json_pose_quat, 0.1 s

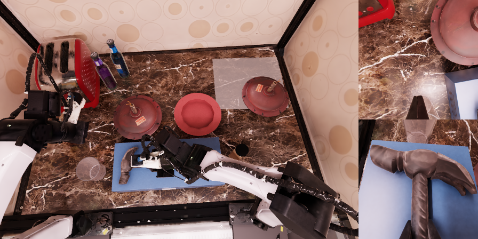R 182 62 97, 5 69 -72, 100 1 8, 18. L 293 271 174, 35 -8 -93, -21 -98 0, 0. Camera 47 -44 800, 39 -1 -92, -6 -100 -2
{"right": {"position": [0.182, 0.062, 0.097], "rotation": [0.240, -0.642, -0.669, -0.287], "gripper": 0.018}, "left": {"position": [0.293, 0.271, 0.174], "rotation": [0.020, 0.978, -0.104, 0.181], "gripper": 0.000}}

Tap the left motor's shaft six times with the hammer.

{"right": {"position": [0.181, 0.059, 0.094], "rotation": [0.237, -0.646, -0.669, -0.280], "gripper": 0.045}}
